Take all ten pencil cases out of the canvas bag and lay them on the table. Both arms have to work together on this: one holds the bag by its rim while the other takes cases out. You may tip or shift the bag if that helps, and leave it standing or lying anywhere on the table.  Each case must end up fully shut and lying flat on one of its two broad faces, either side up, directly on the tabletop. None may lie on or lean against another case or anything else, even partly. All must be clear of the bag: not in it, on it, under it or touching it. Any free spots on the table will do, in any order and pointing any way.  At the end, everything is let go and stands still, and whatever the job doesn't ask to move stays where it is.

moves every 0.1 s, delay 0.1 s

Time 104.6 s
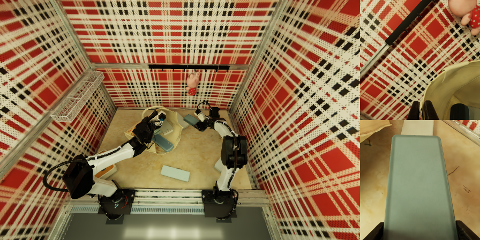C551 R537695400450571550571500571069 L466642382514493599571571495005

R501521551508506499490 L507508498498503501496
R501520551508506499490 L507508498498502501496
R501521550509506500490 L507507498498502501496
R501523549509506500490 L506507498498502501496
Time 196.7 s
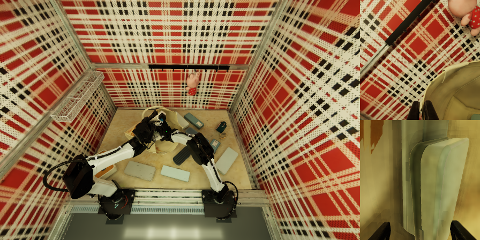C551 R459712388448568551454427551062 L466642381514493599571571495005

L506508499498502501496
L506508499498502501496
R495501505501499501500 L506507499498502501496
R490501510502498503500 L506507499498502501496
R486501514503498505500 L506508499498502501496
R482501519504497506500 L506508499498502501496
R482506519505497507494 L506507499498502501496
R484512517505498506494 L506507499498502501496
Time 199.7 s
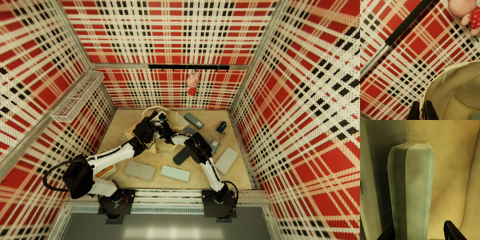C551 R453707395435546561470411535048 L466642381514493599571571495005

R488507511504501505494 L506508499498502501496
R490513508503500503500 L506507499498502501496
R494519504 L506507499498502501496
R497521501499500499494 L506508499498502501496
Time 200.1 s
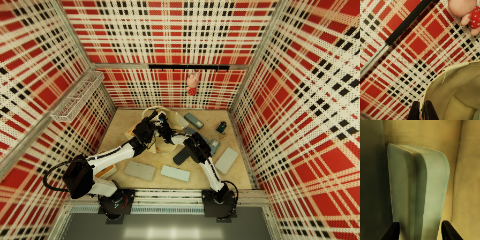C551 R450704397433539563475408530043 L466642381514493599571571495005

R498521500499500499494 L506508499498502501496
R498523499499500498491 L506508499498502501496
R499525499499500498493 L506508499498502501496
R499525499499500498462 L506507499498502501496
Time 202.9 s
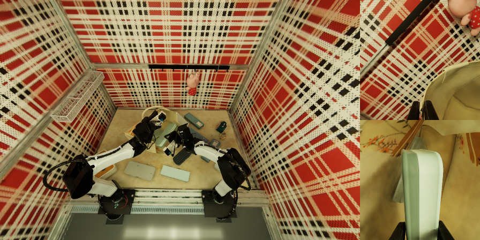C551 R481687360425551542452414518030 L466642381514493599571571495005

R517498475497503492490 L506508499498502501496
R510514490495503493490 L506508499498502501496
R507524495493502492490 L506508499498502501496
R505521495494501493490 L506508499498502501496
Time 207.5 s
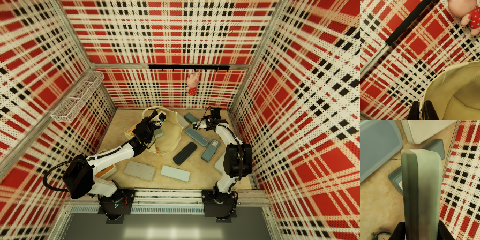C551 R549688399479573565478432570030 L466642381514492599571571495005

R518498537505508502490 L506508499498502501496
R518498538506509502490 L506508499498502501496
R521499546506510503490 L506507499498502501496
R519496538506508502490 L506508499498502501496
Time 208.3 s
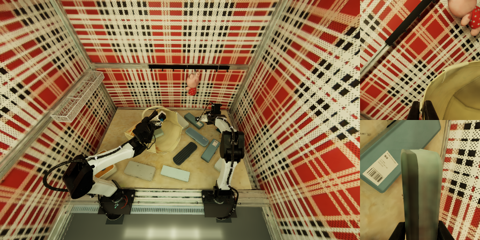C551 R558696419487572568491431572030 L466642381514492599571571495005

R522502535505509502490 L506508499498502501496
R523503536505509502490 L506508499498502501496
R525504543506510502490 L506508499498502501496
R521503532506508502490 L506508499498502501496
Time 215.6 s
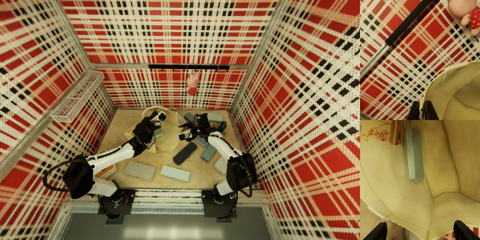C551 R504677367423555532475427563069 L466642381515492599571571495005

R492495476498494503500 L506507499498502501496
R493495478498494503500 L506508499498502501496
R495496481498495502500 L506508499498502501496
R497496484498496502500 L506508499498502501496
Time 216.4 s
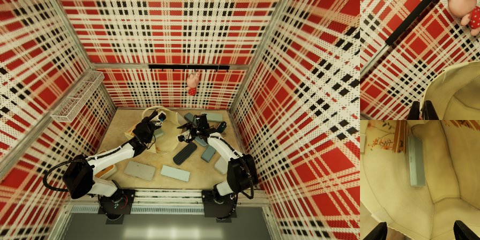C551 R502676364421553529474427563069 L466642381515492599571571495005

R499499491 L506508499498502501496
R499502495 L506508499498502501496
R500502497 L506507499498502501496
L506508499498502501496
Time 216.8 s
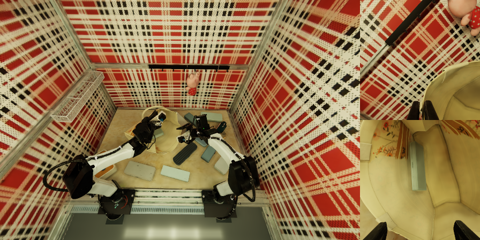C551 R501675361419553526473428564069 L466642381515492599571571495005

L506508499498502501496
L506508499498502501496
L506508499498502501496
L506507499498502501496
R490508508502500497493 L506508499498502501496
R479516515504499494493 L506508499498502501496
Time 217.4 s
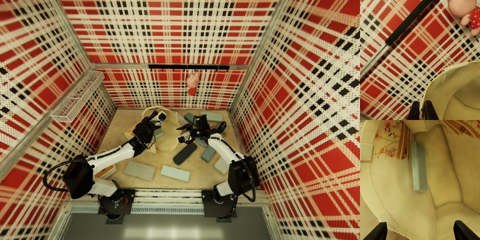C551 R501676361419553526473428564068 L466642381515492599571571495005

R471523522505499491500 L506508499498502501496
R469526531507501490500 L506508499498502501496
R469522536510503490500 L506508499498502501496
R470519537512503490500 L506507499498502501496
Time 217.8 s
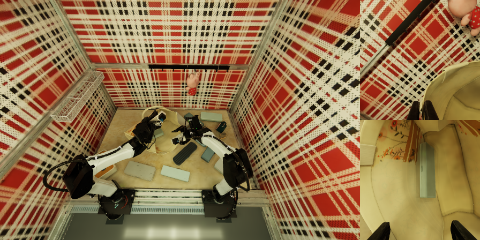C551 R492684362423560522464432564063 L466642381515492599571571495005

R469518538512503491493 L506508499498502501496
R469520538512503491493 L506508499498502501496
R470522537512503491500 L506508499498502501496
R469523536513503492500 L506507499498502501496
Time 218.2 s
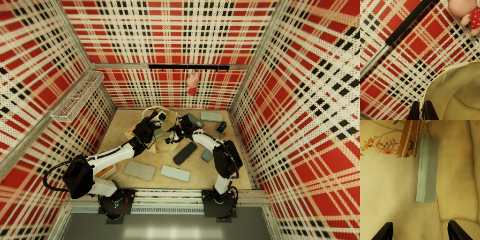C551 R482691369429566525458431559056 L466642381515492599571571495005

R468522535513502492500 L506508499498502501496
R470520534513502493500 L506508499498502501496
R478513530511502495500 L506508499498502501496
R481511526511503495500 L506508499498502501496
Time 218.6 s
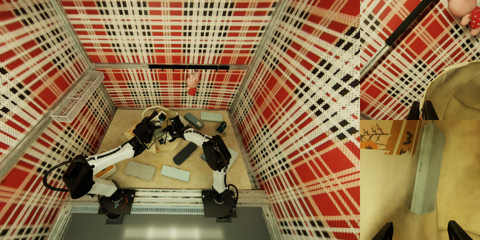C551 R473699375434569529452431554056 L466642381515492599571571495005

R483510523510503496500 L506508499498502501496
R482510522510502496500 L506507499498502501496
R484511520508502497500 L506508499498502501496
R487510519507502497500 L506508499498502501496
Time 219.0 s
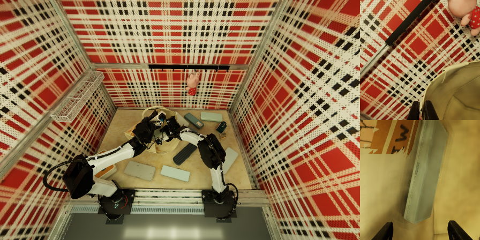C551 R468703378437570532449431551056 L466642381515492599571571495005

R489508519507502498500 L506508499498502501496
R489506518507502498500 L506508499498502501496
R489506516507501498500 L506508499498502501496
R488507516507501498500 L506508499498502501496
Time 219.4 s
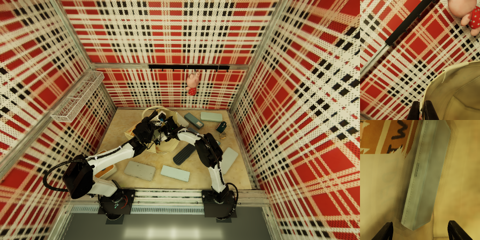C551 R465705379438571534448431550056 L466642381515492599571571495005

R489507515506501498500 L506508499498502501496
R492506515506501499500 L506508499498502501496
R494504514505501499500 L506507499498502501496
R496503513505502500500 L506507499498502501496
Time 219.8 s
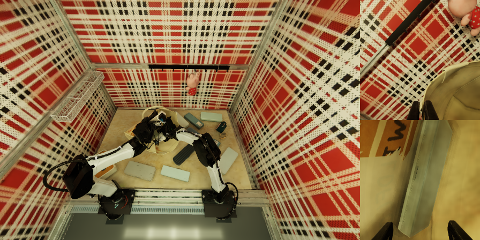C551 R463706380439571535447431548056 L466642381515492599571571495005

R496503513505502500500 L506508499498502501496
R496503513505501500500 L506508499498502501496
R496504512504501499500 L506508499498502501496
R497503510503501499500 L506508499498502501496
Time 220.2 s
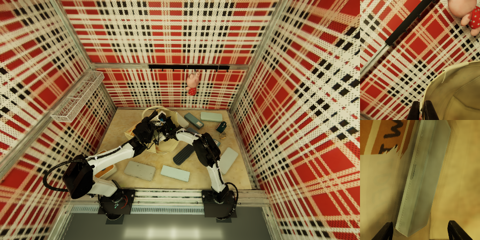C551 R463706381439570537447430547056 L466642381515492599571571495005

R498501507 L506508499498502501496
R499498504 L506507499498502501496
R499498502 L506508499498502501496
L506508499498502501496
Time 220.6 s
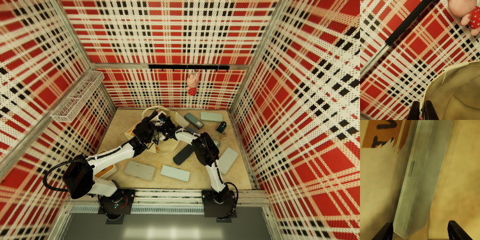C551 R463707383440570539447429546056 L466642381515492599571571495005

L506507499498502501496
L506508499498502501496
L506508499498502501496
R495509501 L506508499498502501496
R489517504501500499500 L506508499498502501496
R485521506 L506508499498502501496
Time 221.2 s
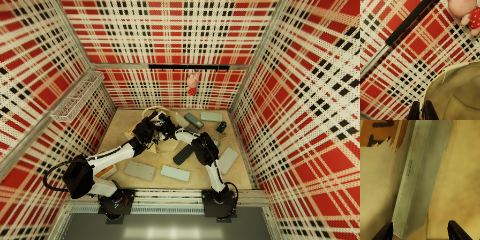C551 R462708384440570539447429546056 L466642381515492599571571495005

R484522506 L506508499498502501496
R484515508 L506508499498502501496
R485508511 L506508499498502501496
R484503513 L506508499498502501496
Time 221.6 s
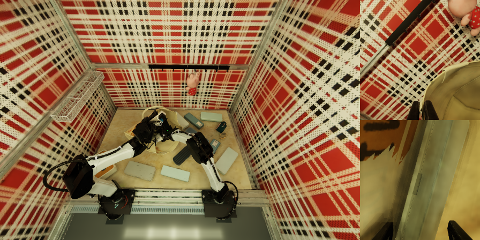C551 R457716386441571539445430545056 L466642381515492599571571495005

R484503513 L506508499498502501496
R484504511 L506508499498502501496
R485508508 L506508499498502501496
R487511506497501498500 L506508499498502501496
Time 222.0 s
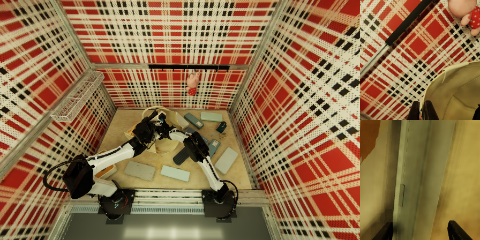C551 R451715392439568541447427542056 L466642381515492599571571495005

R488512504496501498500 L506508499498502501496
R493510502497501499500 L506508499498502501496
R493507502497501499500 L506508499498502501496
R494505502497502499500 L506508499498502501496
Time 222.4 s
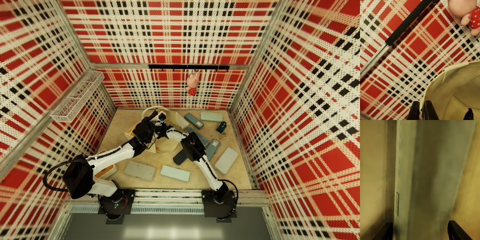C551 R447718394440569541446427542056 L466642381514492599571571495005

R493504504 L506508499498502501496
R496505501497502500500 L506508499498502501496
R496506500 L506508499498502501496
R493507502 L506508499498502501496
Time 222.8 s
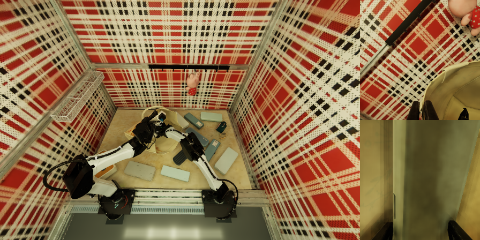C551 R445718395441570540445428543056 L466642381514492599571571495005

R491507504 L506508499498502501496
R489509505 L506508499498502501496
R491509505 L508508498498503501496
R494510504 L509508498497504500496
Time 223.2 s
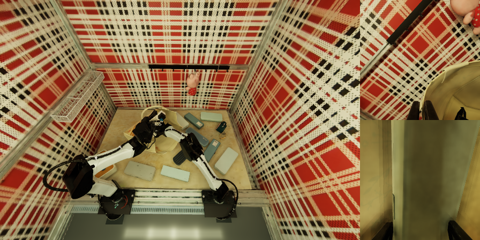C551 R444717396441571539444429543056 L465642382513492599570571496005

R496511503 L511508497497504500496
R497511503 L511508497497504500496
R497511503 L511508497497504500496
R497511503 L511508497497504500496
R497511503 L511508497497505500496
R497511503 L511508497497505500496
R497511503 L511508497497504500496
R496511503 L511508497497504500496
R497511503 L511508497497505500496
R497511503 L511508497497505500496
R497511503 L511508497497505500496
R496506504501502502508 L511508497497505500496
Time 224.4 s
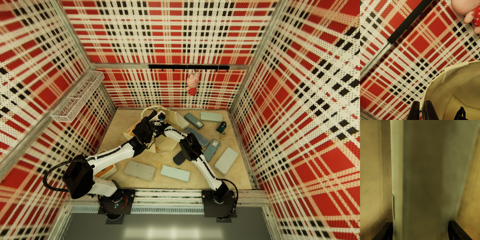C551 R443717396441571539444429544056 L465642382512492599570571497005

R496501504501502502508 L511508497497504500496
R497496504502502502516 L511508497497504500496
R498489504502502503512 L511508497497504500496
R495488506504503504509 L510508498497504500496
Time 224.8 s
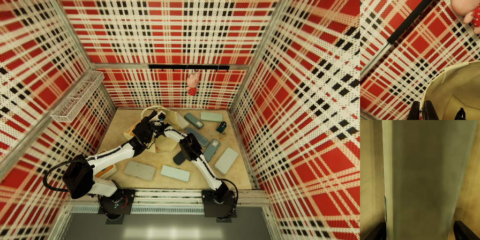C551 R442717397440569540445428543072 L465642382513492599570571497005

R495489507504505505500 L510508498497504500496
R493489509505506507500 L510508498497504500496
R492491509505507508500 L510508498497504500496
R493494507504507508500 L510508498497504500496
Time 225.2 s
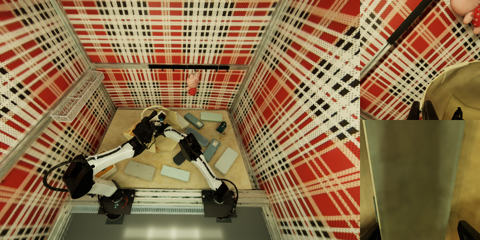C551 R441715399439565545449424540077 L465642382513492599570571496005

R494498507503507507500 L509508498497504500496
R494498507503507507500 L509508498497504500496
R494499507503506507500 L509508498497504500496
R496502505501505506500 L509508498497503500496
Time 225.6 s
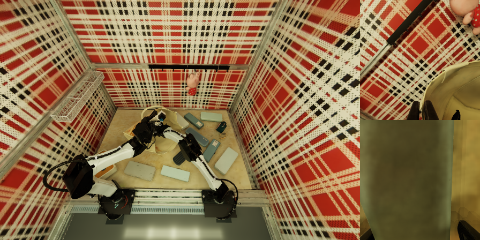C551 R439713401438560552455420539077 L466642382513492599570571496005

R498505502500504504500 L509508498497503500496
R500506500499503502500 L508508498497503500496
R501506499499502502500 L508508498497503500496
R501506499 L508508498497503500496
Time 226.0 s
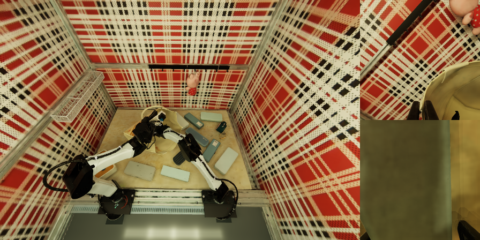C551 R438712403438557554458418538077 L466642382514492599570571496005

R501506499 L508508498497503500496
R500504499 L508508498497503500496
L508508498497503500496
L508508498497503500496
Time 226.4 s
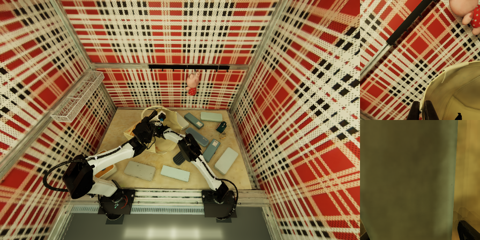C551 R438714402438556554459418539077 L466642382514492599570571496005

L508508498497503500496
L508508498497503500496
L508508498497503500496
L508508498497503500496
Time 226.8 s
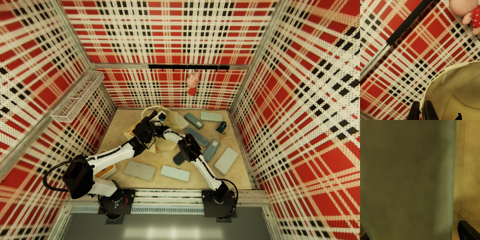C551 R438714403438556555460417540077 L466642382514492599570571496005

R501502500500500499487 L508508498497503500496
R502504500500500499487 L508508498497503500496
R503504501500500499460 L508508498497503500496
R502504500499500499460 L508508498497503500496
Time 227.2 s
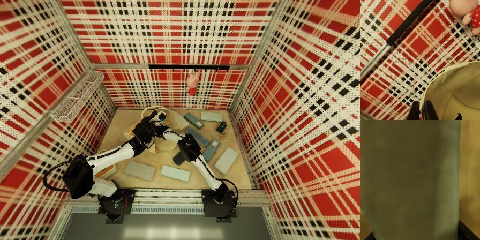C551 R438714402438556555460417539067 L466642382514492599570571496005

R503504500499500499460 L508508498497503500496
R503504500499500499460 L508508498497503500496
R503504500 L508508498497503500496
R513499495498498497490 L508508498497503500496
R522495490497497496490 L508508498497503500496
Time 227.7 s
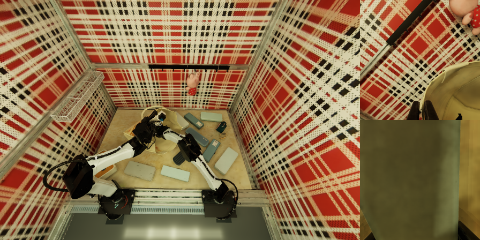C551 R438714403437555555461417539067 L466642382514492599570571496005

R534488484496495494490 L508508498497503500496
R539477481496493493490 L508508498497503500496
R536470483498492494490 L509508498497504501496
R536465483498492495490 L509508498498504501496
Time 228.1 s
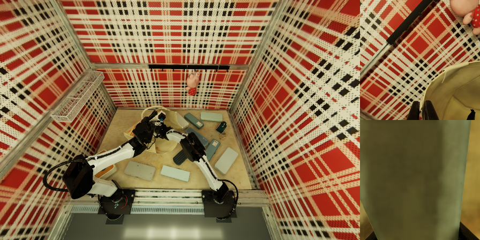C551 R447714398439561551457421543066 L466642382513492599571571496005

R536461483499492496490 L508508499498503501496
R537458481498491497490 L507508499497503500496
R526464485499492498490 L506508499497502500496
R532459482499492499490 L506508499497502500496
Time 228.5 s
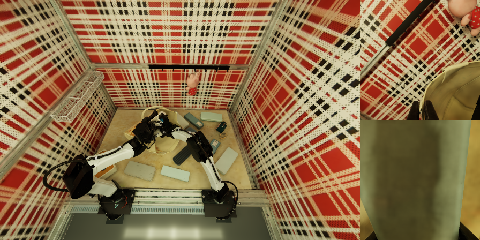C551 R458709394440565546451424544066 L466642381515492599570571495005

R540454478498492499490 L505508499497502500496
R550447470496492499490 L505508499497502500496
R552435470497493501490 L505508499497502500496
R548433464495493503490 L505508499497502500496
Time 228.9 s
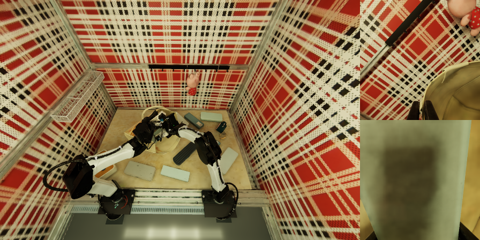C551 R470701388440569540448428546065 L466642381515492599570571495005

R543439455491493504490 L505508499497502500496
R528460462491493503490 L505508499497502500496
R515478472493494502490 L505508500497502500496
R506492482495495501490 L505508500497502500496
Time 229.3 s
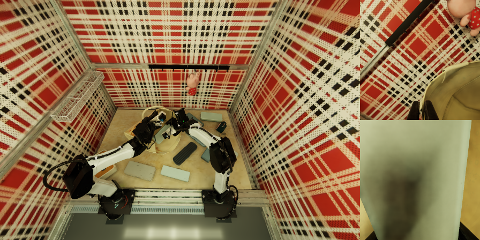C551 R481684380436568536449428547065 L467642381515492599570571495005

R505497487496496500490 L505508499497502500496
R504493490498497500490 L504508499
R503491492499497501490 L504508500
R503490495 L504508500
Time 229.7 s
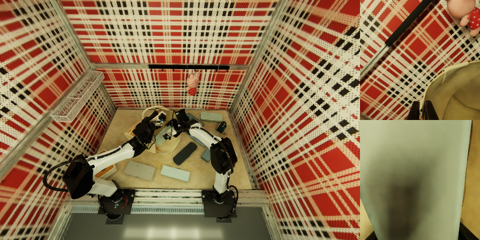C551 R482685377436570532448430549065 L467642381515492599570571495005

R503488497 L504508499
R502489499 L504508500
R501491500 L504508500
R499495501 L504508500
